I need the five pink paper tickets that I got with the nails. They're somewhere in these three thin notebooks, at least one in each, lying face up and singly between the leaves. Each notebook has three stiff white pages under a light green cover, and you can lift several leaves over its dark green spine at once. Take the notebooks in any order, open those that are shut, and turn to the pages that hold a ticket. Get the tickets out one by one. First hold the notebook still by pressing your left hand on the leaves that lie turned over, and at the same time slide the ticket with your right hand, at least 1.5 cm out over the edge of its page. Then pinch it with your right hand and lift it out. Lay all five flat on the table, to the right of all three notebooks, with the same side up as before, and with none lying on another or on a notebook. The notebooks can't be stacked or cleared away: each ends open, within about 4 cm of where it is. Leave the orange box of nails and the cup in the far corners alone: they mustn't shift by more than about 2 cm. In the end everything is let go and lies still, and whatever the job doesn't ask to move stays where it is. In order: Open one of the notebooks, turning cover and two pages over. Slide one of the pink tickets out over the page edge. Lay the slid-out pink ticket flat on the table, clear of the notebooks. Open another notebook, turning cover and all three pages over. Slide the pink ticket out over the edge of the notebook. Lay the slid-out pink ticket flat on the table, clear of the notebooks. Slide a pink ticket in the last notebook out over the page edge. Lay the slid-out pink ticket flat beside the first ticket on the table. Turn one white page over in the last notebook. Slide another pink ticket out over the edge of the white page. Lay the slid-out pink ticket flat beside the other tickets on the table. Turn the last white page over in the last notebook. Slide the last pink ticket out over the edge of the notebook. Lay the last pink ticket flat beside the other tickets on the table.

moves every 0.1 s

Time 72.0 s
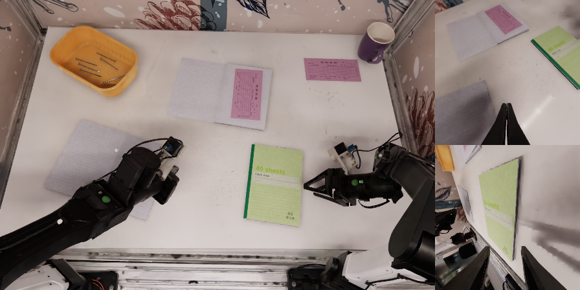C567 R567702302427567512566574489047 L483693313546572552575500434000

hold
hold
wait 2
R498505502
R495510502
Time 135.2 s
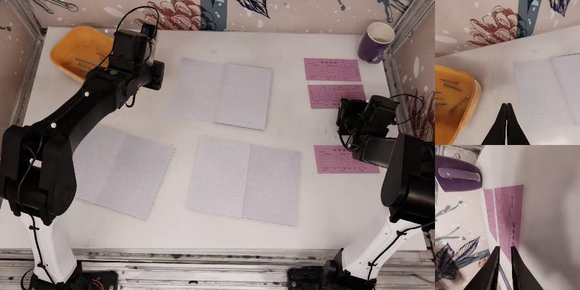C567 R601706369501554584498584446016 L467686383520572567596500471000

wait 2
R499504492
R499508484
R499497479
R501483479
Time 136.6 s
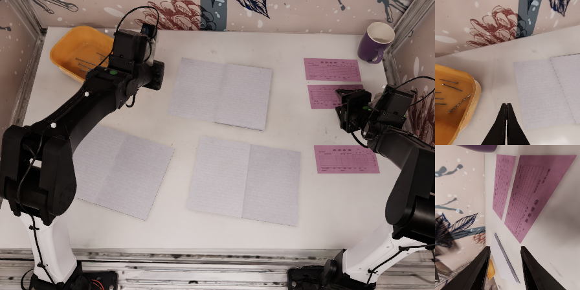C567 R591695366473558577522582446045 L467686383520572567596500471000

R453495499497470499500
R455501498495470499500
R455505496494471499500
R456503496494471499500
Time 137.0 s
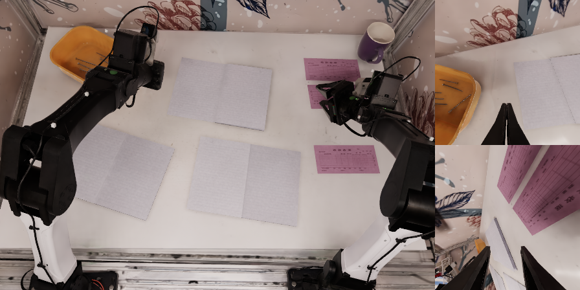C567 R578694369456561566538579453045 L467685383520572567596500471000

R456502495495471499500
R457501495495470500500
R457501494495471500500
R457502493494471500500
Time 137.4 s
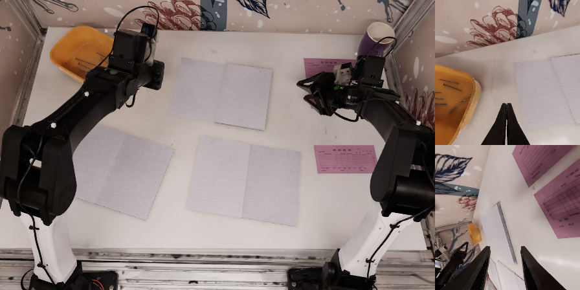C567 R566694372442564551552577463045 L467685383520572567596500471000

R469502489494479501500
R472503488494480501500
R476504487494481502500
R476504491495482502500
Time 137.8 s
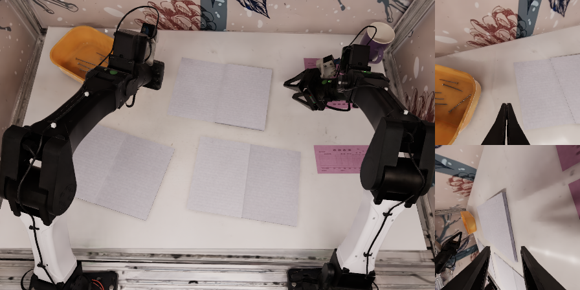C567 R559696373436567538560574471045 L467685383520572567596500471000

R480502489496486502500
R484504487495487503500
R488504489496489503500
R490505492496489503500
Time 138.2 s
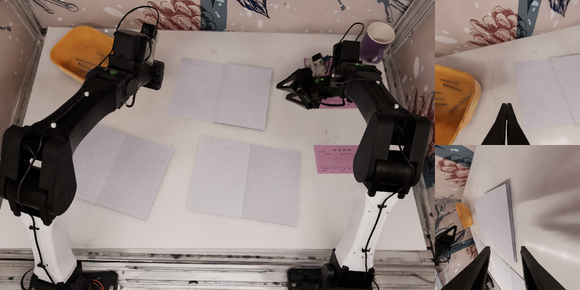C567 R555697373433568530564573476045 L467685383520572567596500471000

R489505490496490503500
R488504490496490503500
R488503490497490503500
R488502491497491504500
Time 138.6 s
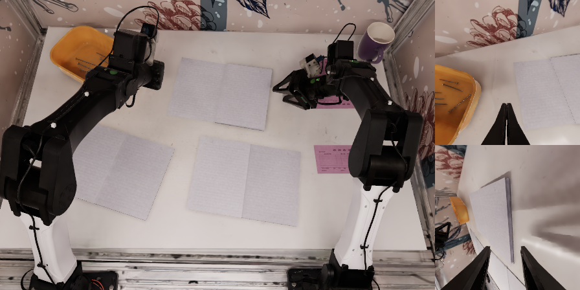C567 R553701373432569524566572480045 L467685383520572567596500471000

R490500491497493504500
R493498491497495504500
R494496492497496504500
R495495493497497504500
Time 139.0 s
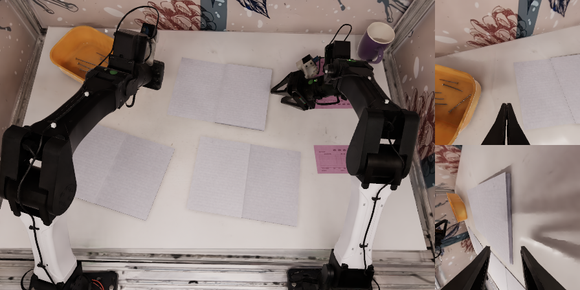C567 R552702372431570521567572482045 L467685383520572567596500471000

R495495493497497504500
R495495493497497505500
R495496494497498504500
R497498495498499503500
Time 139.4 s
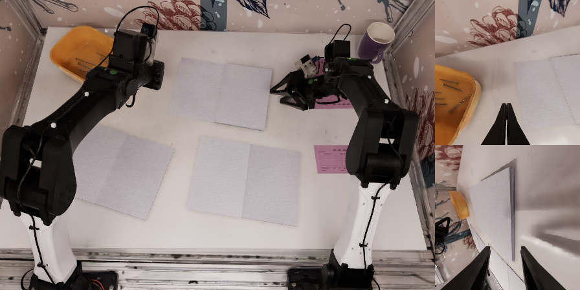C567 R551701371429568518566573482045 L467685383520572567596500471000

R499499497
hold
hold
hold
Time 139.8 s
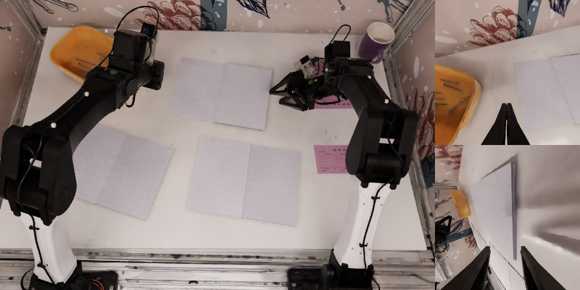C567 R550700370428567518565574482045 L467685383520572567596500471000

hold
R497505501
R493509502500499500500
R491512502
R490514502
R492511502
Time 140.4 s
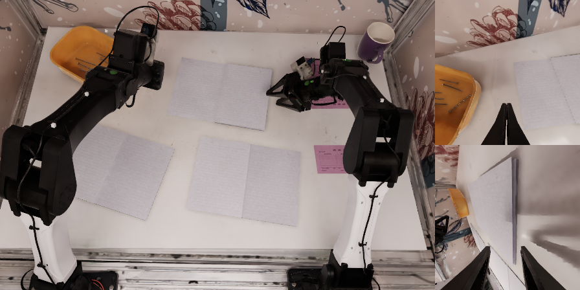C567 R548703371428567517565574483045 L467685383520572567596500471000

R493508502
R492507502
R491508501
R490509501
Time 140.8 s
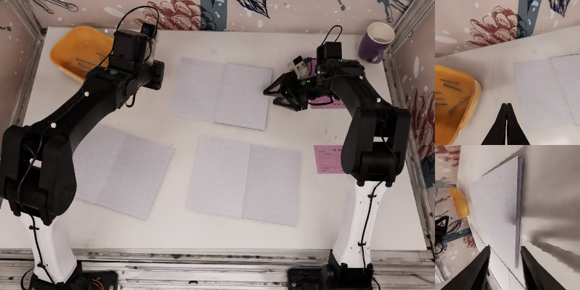C567 R546703371427567517565575484045 L467685383520572567596500471000

R492509500
R495509500
R498508500
R500507500
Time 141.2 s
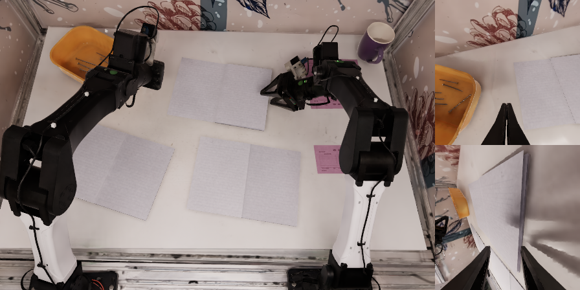C567 R545704372427567517565575484045 L467685383520572567596500471000

R499507499
R499507499
R500506499
R500504500
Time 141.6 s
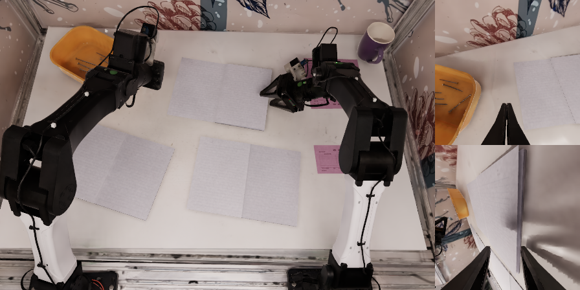C567 R544705371427567517564575483045 L467685383520572567596500471000

R500502501
hold
hold
hold
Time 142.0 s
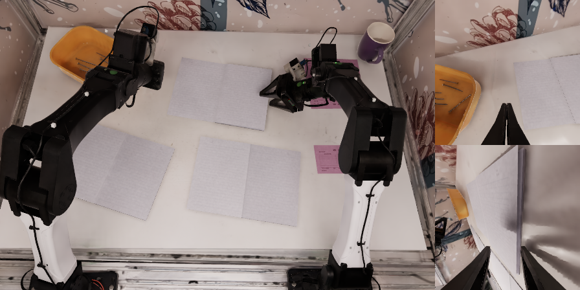C567 R544705372427567517564574482045 L467685383520572567596500471000

hold
hold
R498500500
R495500501
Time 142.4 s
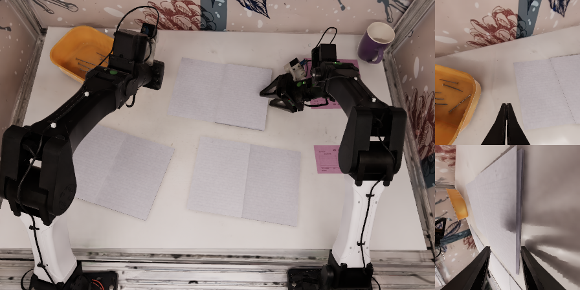C567 R544705372428567517565574482045 L467685383520572567596500471000

R492500501
R490500501
R492500502
R494499502
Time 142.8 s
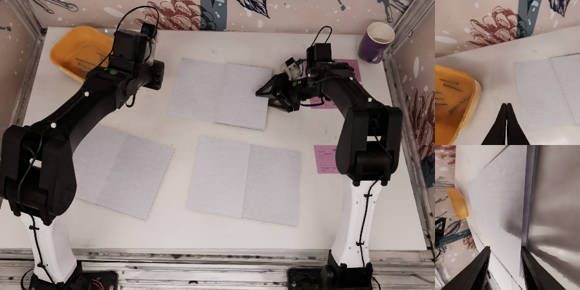C567 R541705372428567517565574483045 L467685383520572567596500471000

R494498502
R496498502
R497498502
R499498502
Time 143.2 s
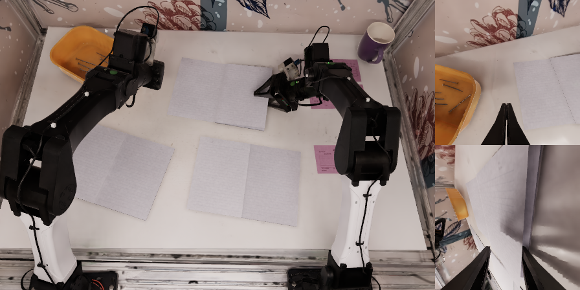C567 R540705372428567516565574482045 L467685383520572567596500471000

R500498502
R500498502
R500498502
R500498502
R500498502
R500498502
R500498502
R500498502
R500498502
R500498502
R500498501
hold
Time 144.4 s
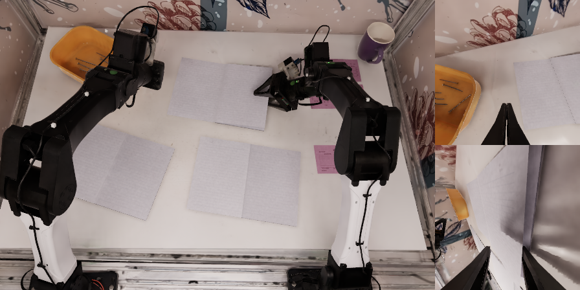C567 R540705372428567517565574482045 L467685383520572567596500471000

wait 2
R498497500
R496494501
R494488501
R493482501
R490474500
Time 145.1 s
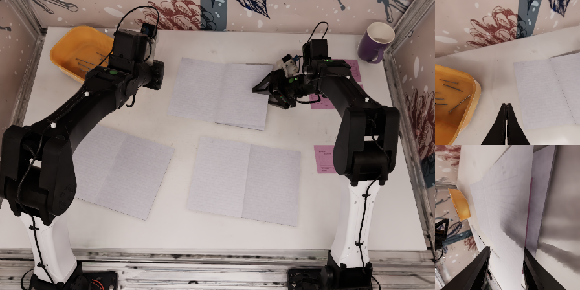C567 R538703373428567517565574483045 L467685383520572567596500471000

R488467499
R482459499501501499500
R478454498503502498500
R478455497504502498500
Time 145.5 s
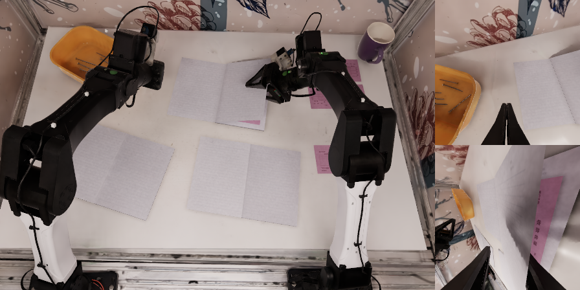C567 R532697374429568517566573483045 L467685383520572567596500471000

R475449500507503499500
R473447504509503499500
R475451506509504499500
R470455508510504499500
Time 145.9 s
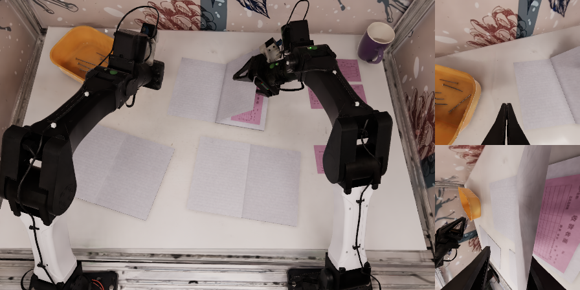C567 R523688374430568520567573485045 L467685383520572567596500471000

R467459509510504499500
R469463509510504499500
R465465510511504499500
R464471511511505499500
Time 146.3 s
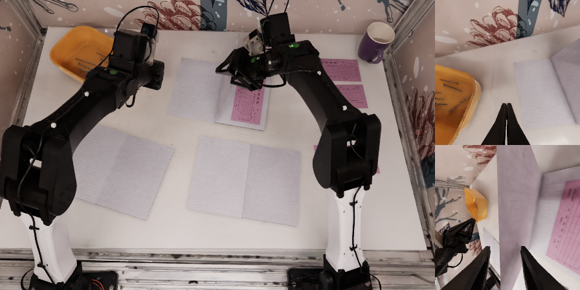C567 R511682375431568525568572489045 L467685383520572567596500471000

R466475511511505499500
R464484513511505499500
R464492514510505499500
R465500516509505499500
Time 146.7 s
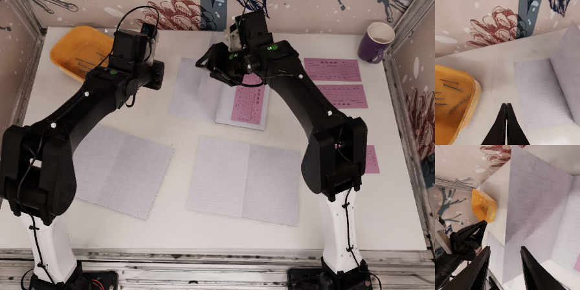C567 R497678377433566532569573494045 L467685383520572567596500471000

R490500512508506492500
R516495508509507485500
R536486506510509480500
R545478503512508476500
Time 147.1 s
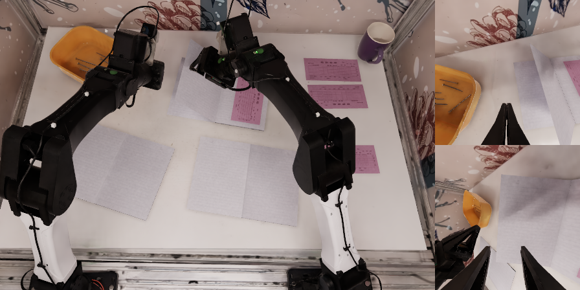C567 R497682378443573537577563494045 L467685383520572567596500471000

R550472500513507475500
R552469498514507475500
R549485497513507474500
R545504498511507473500
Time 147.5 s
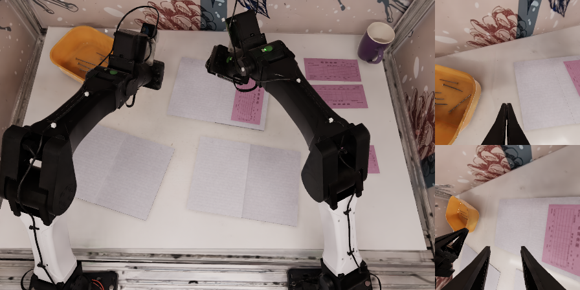C567 R509678377463580548589545494045 L467685383520572567596500471000

R538520500510507472500 L508506500499502500500
R531525504511507472500 L516513501499503500500
R523520505513506474500 L527521502500504500500
R518514507515505476500 L536525501500505499500
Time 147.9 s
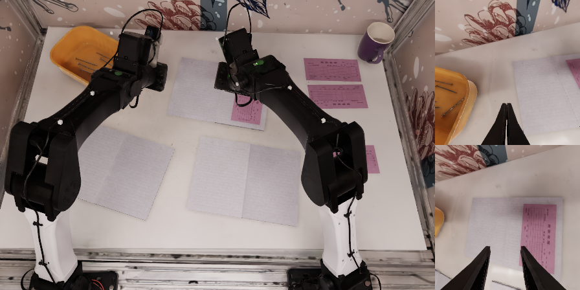C567 R516690376487584553598520491045 L470690384521573565595500469000

R516508509513505481500 L534519501501505499500
R519510509512505481500 L533518502501504499500
R520514510512506480500 L530517504502503499500
R518518506509505482500 L525514505503502498500
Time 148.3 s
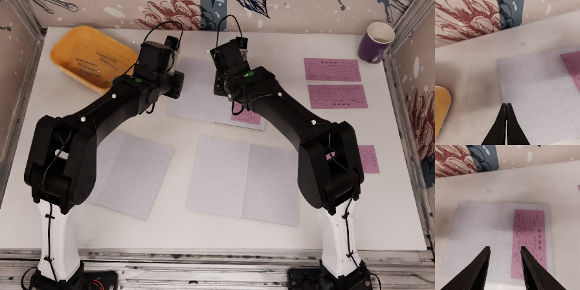C567 R520693377503579561599505489045 L480699384525573563593500463000

R516524504508505481500 L517520503502502499500
R516523504507505482500 L510521501501502499500
R516521504507505482500 L506521501
R515515503506505485500 L504518499501502500500
